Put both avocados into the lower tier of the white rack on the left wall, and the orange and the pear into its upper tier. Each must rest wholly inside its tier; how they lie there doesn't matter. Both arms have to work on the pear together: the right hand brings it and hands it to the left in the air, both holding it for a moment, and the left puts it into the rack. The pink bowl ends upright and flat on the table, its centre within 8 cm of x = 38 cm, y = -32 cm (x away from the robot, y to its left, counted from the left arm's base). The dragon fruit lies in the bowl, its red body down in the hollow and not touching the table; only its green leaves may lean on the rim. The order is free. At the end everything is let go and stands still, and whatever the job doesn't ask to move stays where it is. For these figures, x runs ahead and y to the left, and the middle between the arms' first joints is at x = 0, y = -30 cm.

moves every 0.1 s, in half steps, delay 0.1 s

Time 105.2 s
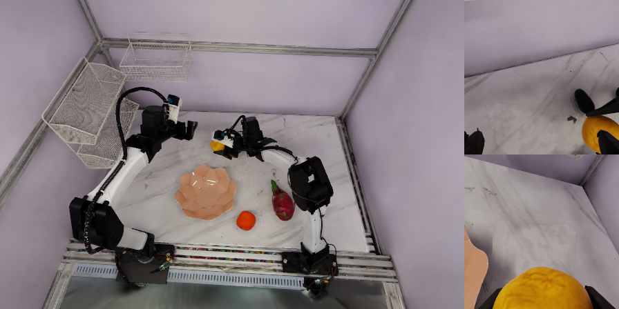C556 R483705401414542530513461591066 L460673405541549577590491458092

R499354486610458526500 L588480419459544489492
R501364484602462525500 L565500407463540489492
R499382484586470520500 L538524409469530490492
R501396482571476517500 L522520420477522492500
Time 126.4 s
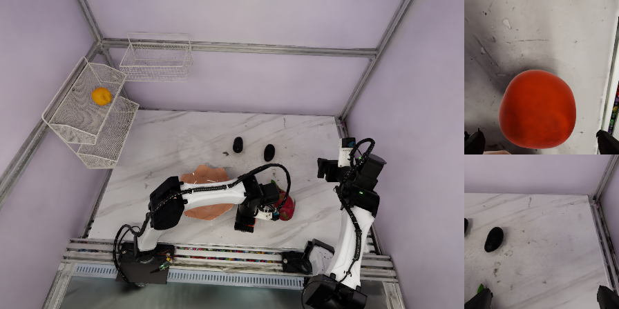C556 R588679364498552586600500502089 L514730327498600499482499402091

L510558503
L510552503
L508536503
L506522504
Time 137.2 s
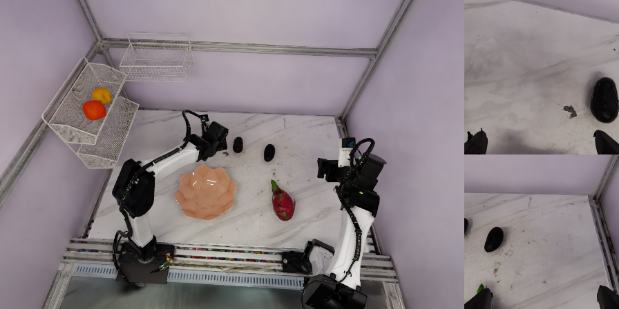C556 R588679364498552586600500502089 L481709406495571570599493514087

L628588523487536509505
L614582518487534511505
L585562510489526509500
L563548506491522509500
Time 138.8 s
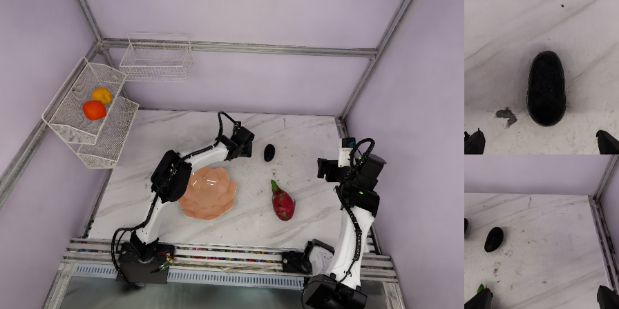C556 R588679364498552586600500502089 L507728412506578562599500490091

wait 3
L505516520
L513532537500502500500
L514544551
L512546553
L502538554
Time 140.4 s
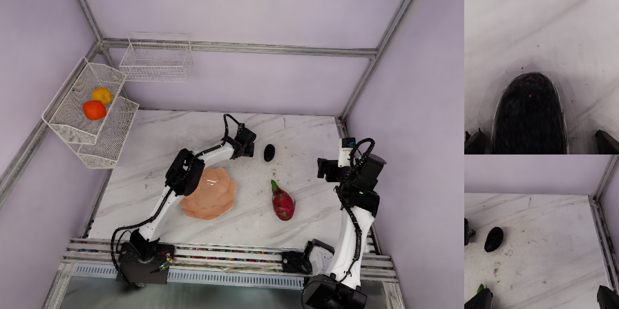C556 R588679364498552586600500502089 L511744423507579561599502487088

L495490514504498496490
L495490514504498498490
L499492508502500498490
L502494504502500498490
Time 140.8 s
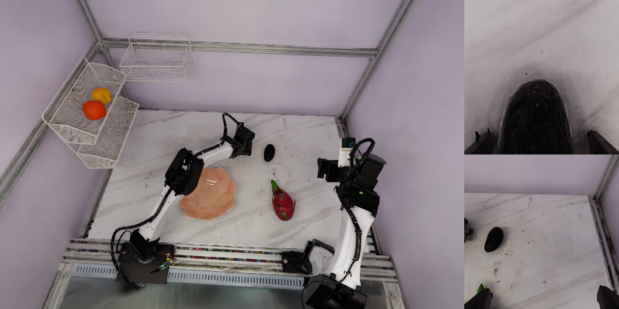C556 R588679364498552586600500502089 L510743424507578562599501488074

L504496502502500500490
L502496500500500500490
L502498498500500500490
L500500498500500500490
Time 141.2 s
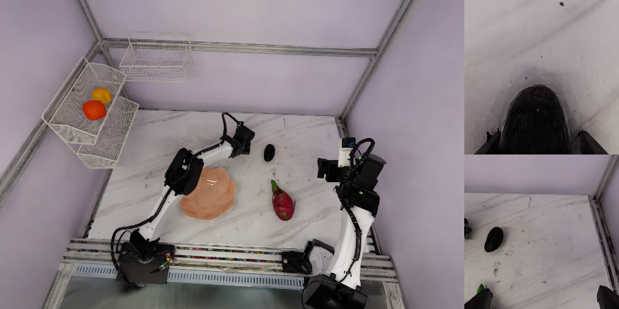C556 R588679364498552586600500502089 L511742425508578562599500488059

L500502496500500502490
L500502496500500502490
L498504496498500502490
L496502498498500502490
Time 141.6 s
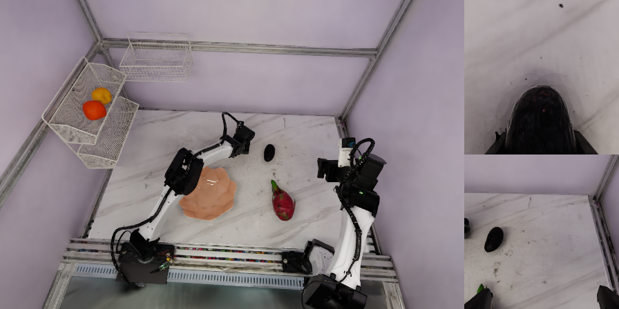C556 R588679364498552586600500502089 L511742425508578562599500488048

L498502498500500500490
L498502498500500500495
L498502498498500502495
L498502498500500502495
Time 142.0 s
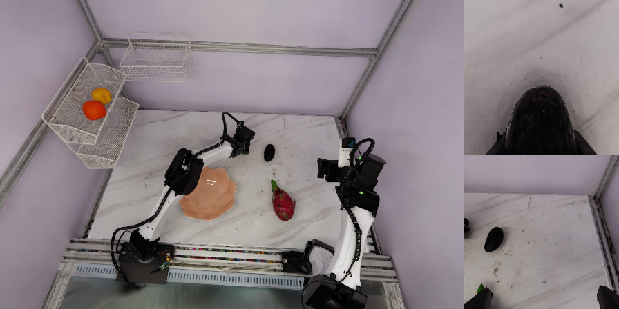C556 R588679364498552586600500502089 L511742425508578562599500488047

L498502498500500500505
L498502498
L496502498
L498502496
L498502496
L498502496
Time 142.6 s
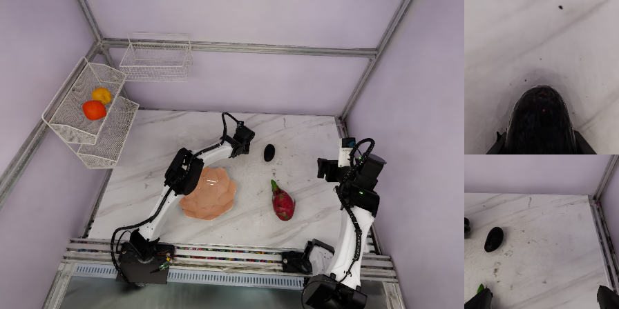C556 R588679364498552586600500502089 L511742425508577563599499488047

L496502496
L496502494
L498502494
L498502494
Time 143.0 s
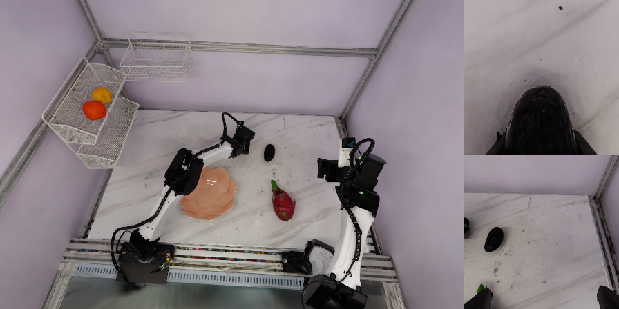C556 R588679364498552586600500502089 L511742426508577563599499488047

L498502496
L496502496
L496502496
L498502494
L498502494
L498502496
L498502496
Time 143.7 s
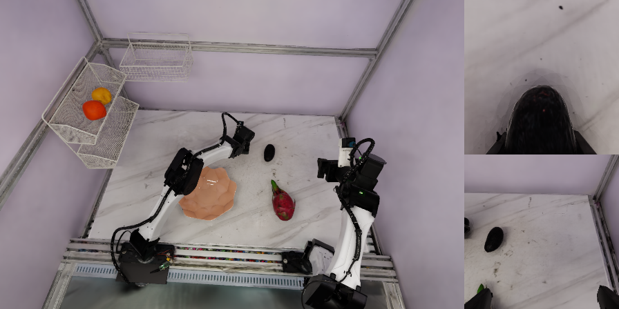C556 R588679364498552586600500502089 L511742425508577563599499488047

L498502498
hold
hold
L500474498
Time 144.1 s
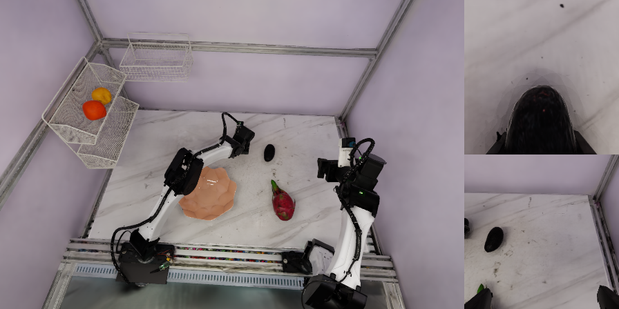C556 R588679364498552586600500502089 L510742425508577563599500488047

L500444498
L488402499501502508500
L480362507505506512500
L447342512510514529500
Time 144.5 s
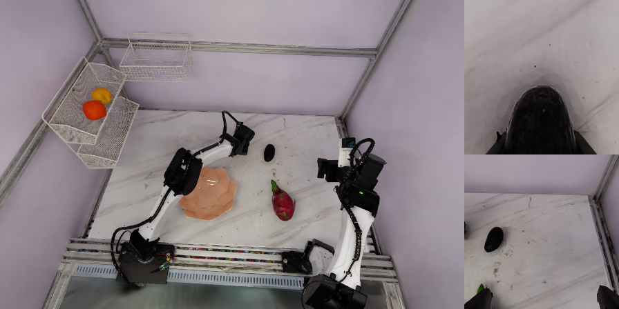C556 R588679364498552586600500502089 L508741422503582558599505487047

L411342512515520545500
L370364511511526565500
L350392511506528578500
L342416507496532586500
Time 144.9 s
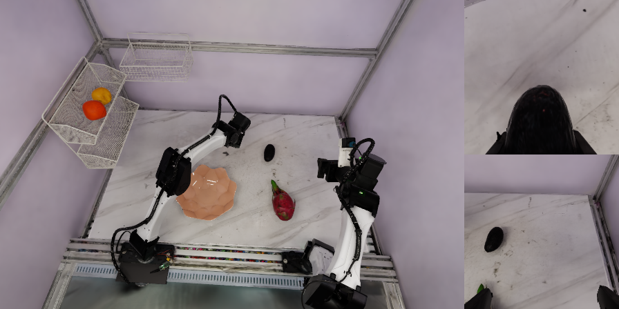C556 R588679364498552586600500502089 L495721421492581558593527476047

L342428501488534589500
L348426499482536588500
L348416499480536586500
L350410499474536582500
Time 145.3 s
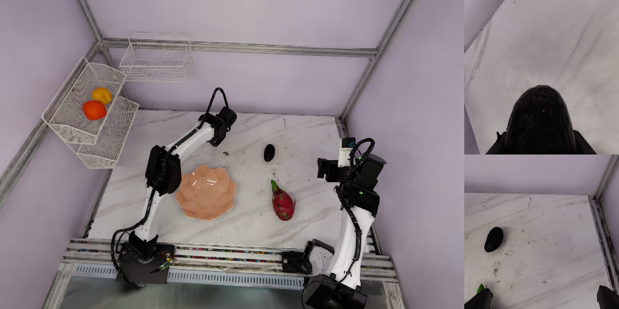C556 R588679364498552586600500502089 L471715420467579552568558455047

L350410499470536582500
L352412499462536579500
L354412499459534577500
L356408498453534572500
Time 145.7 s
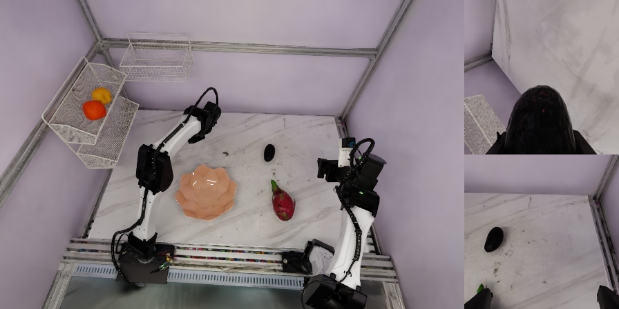C556 R588679364498552586600500502089 L447708417446572543533565431047

L358404500451532570500
L360400500449532566500
L361404498444530564500
L377412497446526556500
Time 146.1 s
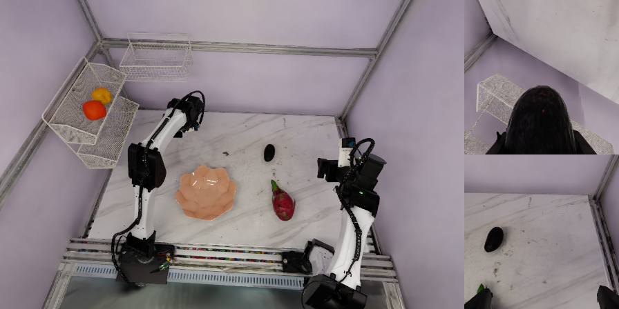C556 R588679364498552586600500502089 L425700416429563531502546411047

L392416500451522550500
L420430502463518539500
L440448504470514530500
L465460509485510521500
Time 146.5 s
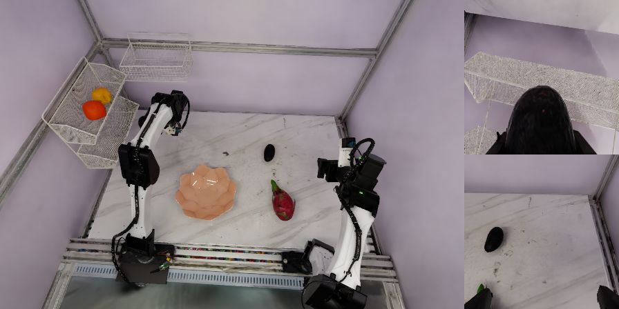C556 R588679364498552586600500502089 L408691414419555523485518403047

L481466513497506514500
L491474515505504510500
L493476515508502505500
L495476514512500505500
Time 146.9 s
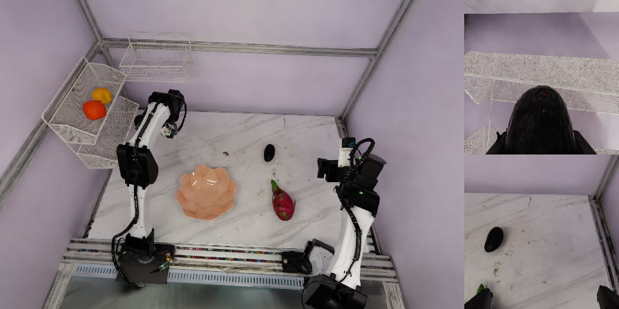C556 R588679364498552586600500502089 L406690413418552521480508402047

L495476514512498505500
L495478514514498503500
L497484510512498501500
L496496506
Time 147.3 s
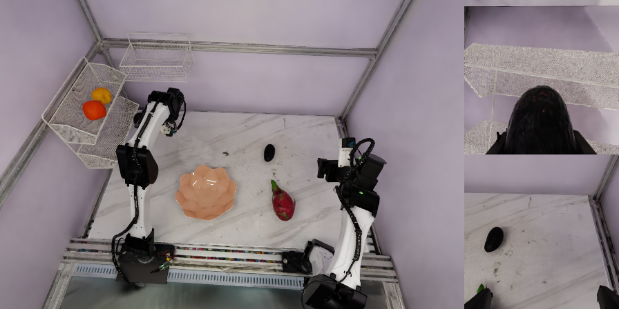C556 R588679364498552586600500502089 L405687415417550523480511403047

hold
hold
hold
hold
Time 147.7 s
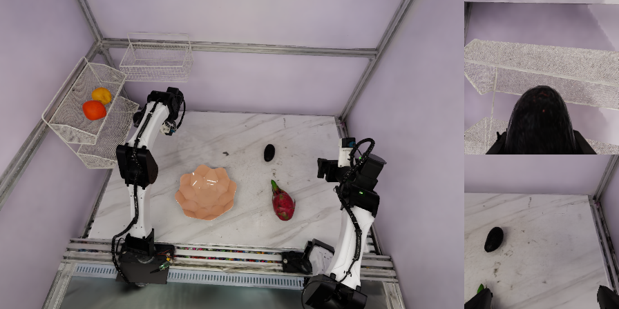C556 R588679364498552586600500502089 L405687415416549524480513403047

hold
L474502506
L447504512498500498500
L417504518
L403498523
L412496528504504494500
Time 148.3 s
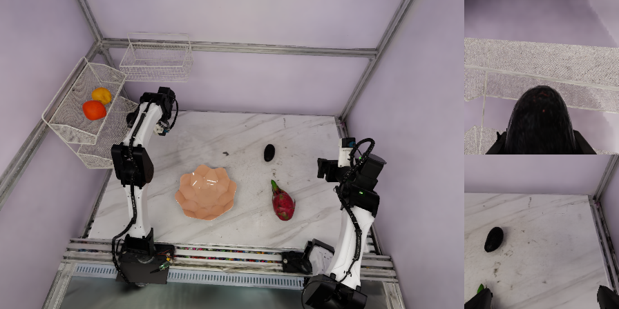C556 R588679364498552586600500502089 L395689416415549520483510402047

L422498534506508494500
L444512534503510490500
L460524531503512486500
L476534528503512480500
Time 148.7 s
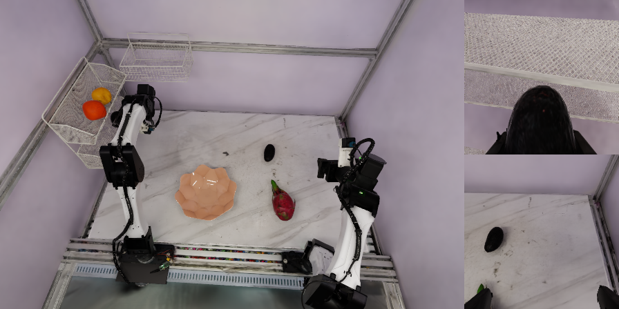C556 R588679364498552586600500502089 L380690418415550519485510402047

L484544525502510474500
L487550521502508470500
L489558521502508468500
L492564523502508470500
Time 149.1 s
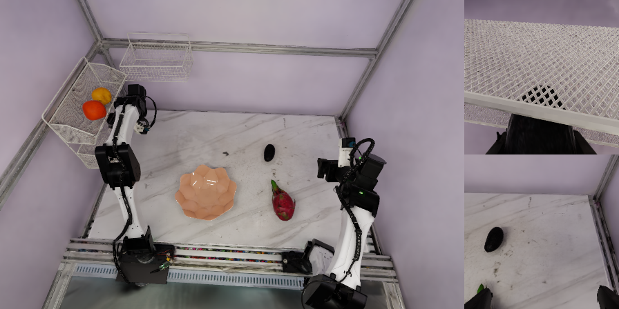C556 R588679364498552586600500502089 L375694419421558520485512402047

L494568525502508470500
L502560524500508476500
L508554522497506482500
L513544519497506488500
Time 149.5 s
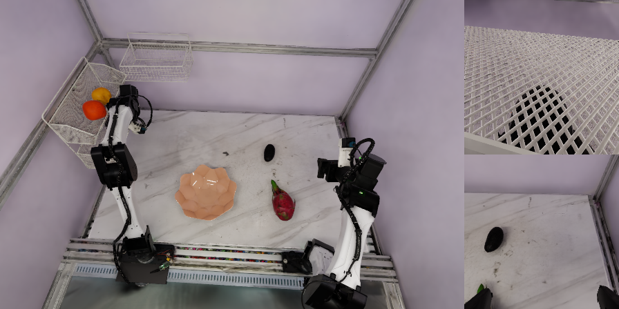C556 R588679364498552586600500502089 L372698420427565521486516402047

L513538517497506490500
L513530515497506492500
L511528515497506492500
L509526513498504494500
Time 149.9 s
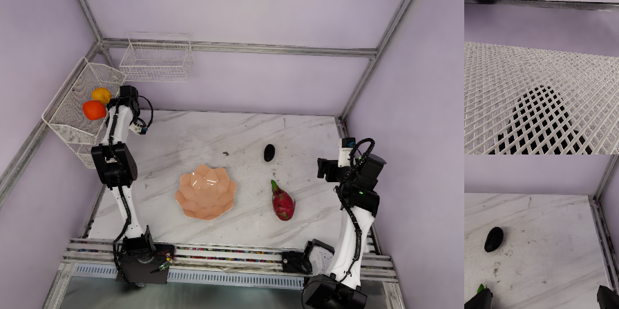C556 R588679364498552586600500502089 L372700421429567522485516402047

L507520510
L504506506
L502496504
L500494502
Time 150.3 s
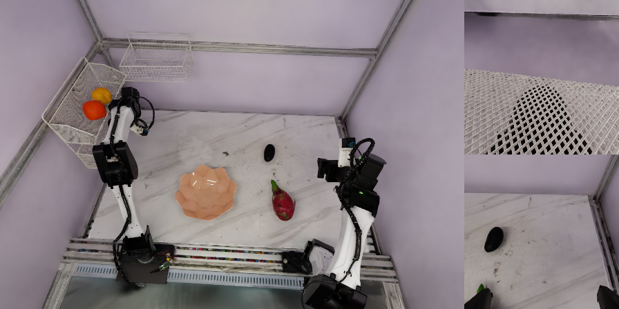C556 R588679364498552586600500502089 L373704422431569522484515402047

L500494500
L500494500
L500494500
L498494500
L498496500
L500496500
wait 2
L500498498500500502519
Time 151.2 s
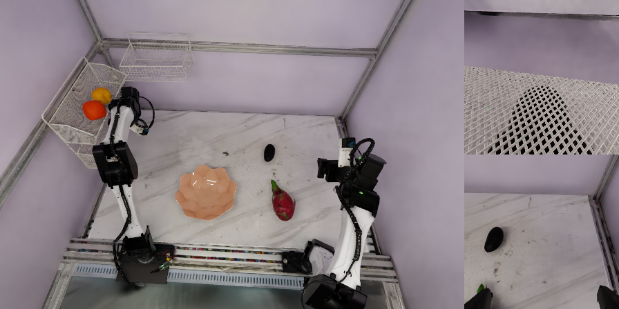C556 R588679364498552586600500502089 L373704422431569522484515402047

L500498498500500500519
L500496498500500500512
L500496498
L510474495501500512500
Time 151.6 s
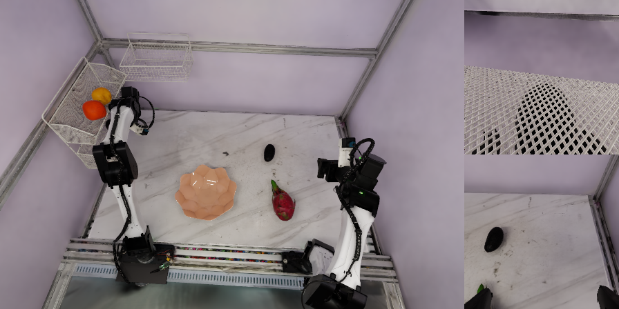C556 R588679364498552586600500502089 L373704422431569522484515402065

L520454495500500522500
L533430490500500532500
L539410487503500538500
L552408476504498534500
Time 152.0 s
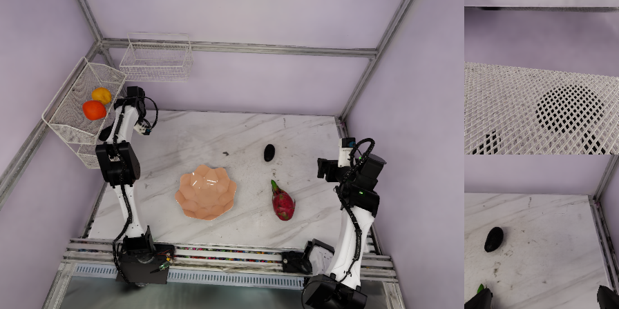C556 R588679364498552586600500502089 L377701423425563522482513403065

L562410467506496530500
L587432460507494520500
L609454454507494512500
L623476451516492501500
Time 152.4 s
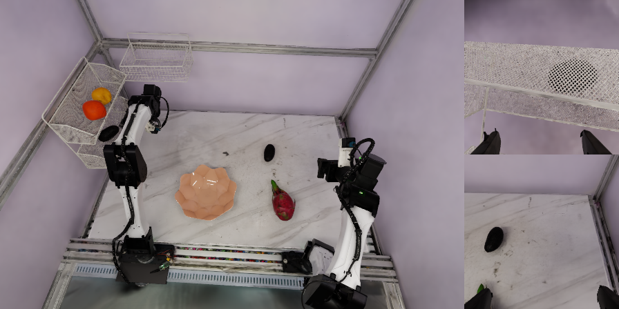C556 R588679364498552586600500502089 L390692421419553525478512403065

L627492451524490492500
L627514453537488479500
L627522457550486468500
L635534460559484454506
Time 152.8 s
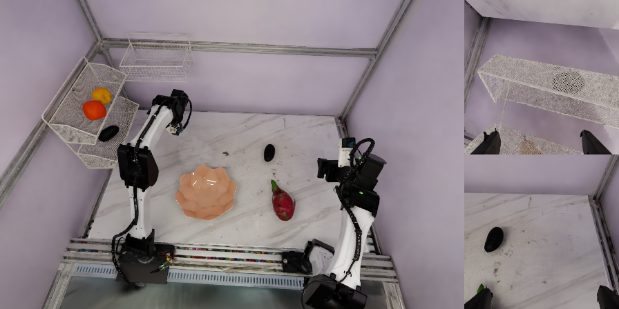C556 R588679364498552586600500502089 L414692417422553532478524406065

L644534466568484443506
L650534473571482433506
L655536479571480425500
L657538483566480419505
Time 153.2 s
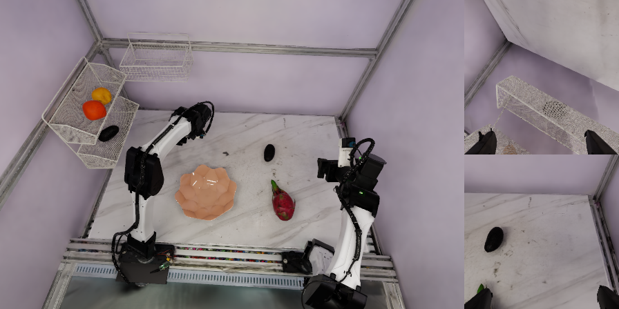C556 R588679364498552586600500502089 L438699412434560545489552415072

L657540485560480415500
L659540484554480412505
L663536486550480410500
L664534488543480407500
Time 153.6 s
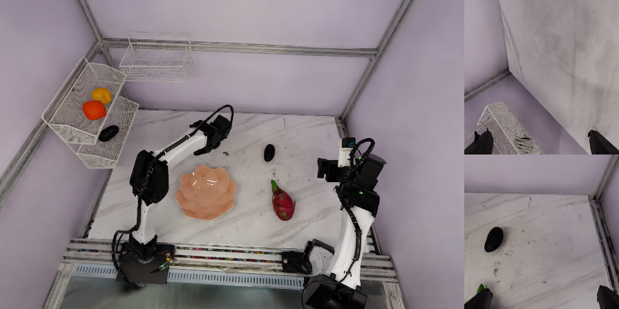C556 R588679364498552586600500502089 L463708408454567559516571432078

L668536488539480405500
L668542488529482404505
L670550488521482404505
L672560490513484405506
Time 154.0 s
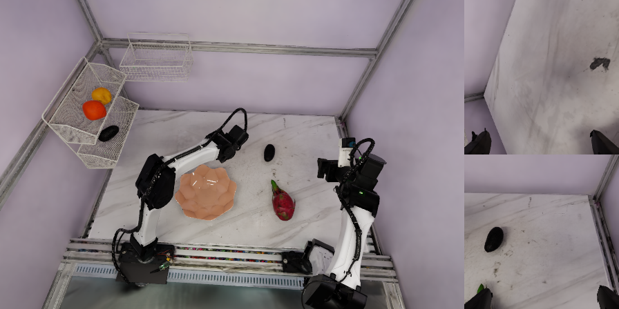C556 R588679364498552586600500502089 L489712405480569569550568447082

L674568487505486405500
L673566485499488406500
L673560485493490406500
L660546488492490412505
